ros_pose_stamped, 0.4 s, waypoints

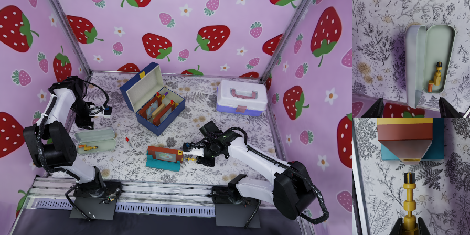R 137 -140 77, 2 38 -92, 99 -12 -3, 18. L 271 365 151, 6 -1 -100, -98 -18 -6, 64. Camera -194 -42 911, 56 1 -83, 4 -100 1
right_pose: {position: {x: 0.1368, y: -0.1403, z: 0.0769}, orientation: {x: -0.735, y: -0.650, z: -0.137, w: 0.140}}
right_gripper: {position: 0.0177}
left_pose: {position: {x: 0.2711, y: 0.3651, z: 0.1507}, orientation: {x: -0.769, y: 0.638, z: -0.029, w: 0.016}}
left_gripper: {position: 0.0639}

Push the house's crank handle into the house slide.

right_pose: {position: {x: 0.1419, y: -0.1371, z: 0.0808}, orientation: {x: -0.734, y: -0.647, z: -0.152, w: 0.137}}
right_gripper: {position: 0.0000}
left_pose: {position: {x: 0.2654, y: 0.3755, z: 0.1184}, orientation: {x: -0.765, y: 0.644, z: 0.001, w: -0.002}}
left_gripper: {position: 0.0646}
